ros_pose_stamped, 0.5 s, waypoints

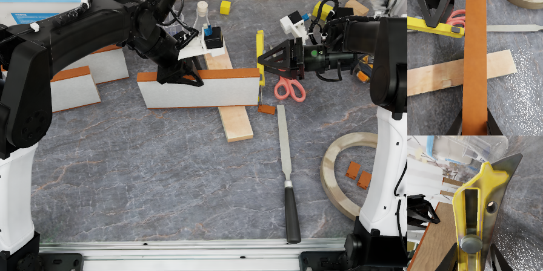R 458 -170 69, 12 95 -29, 30 -31 -90, 36. L 380 -12 111, -1 -63 -78, -100 3 -1, 22. Camera -119 -8 727, 50 -2 -87, -1 -100 2
right_pose: {position: {x: 0.4580, y: -0.1702, z: 0.0693}, orientation: {x: -0.799, y: -0.087, z: -0.138, w: 0.579}}
right_gripper: {position: 0.0358}
left_pose: {position: {x: 0.3795, y: -0.0119, z: 0.1108}, orientation: {x: 0.655, y: -0.678, z: 0.237, w: 0.235}}
left_gripper: {position: 0.0220}

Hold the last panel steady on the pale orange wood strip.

right_pose: {position: {x: 0.4556, y: -0.1708, z: 0.0678}, orientation: {x: -0.804, y: -0.083, z: -0.136, w: 0.572}}
right_gripper: {position: 0.0000}
left_pose: {position: {x: 0.3707, y: -0.0001, z: 0.0847}, orientation: {x: 0.675, y: -0.673, z: 0.192, w: 0.232}}
left_gripper: {position: 0.0000}
